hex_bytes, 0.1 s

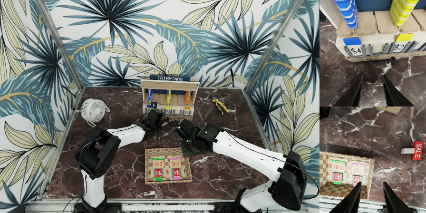R 154 747 344, -2 95 30, 98 -4 20, 43. L -13 809 541, 12 67 73, 99 -2 -15, 41. Camera 879, 2 78 62, 100 -2 0

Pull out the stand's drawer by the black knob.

83F89A7EC81B82A7D583D7E889C81281D7F57EA869
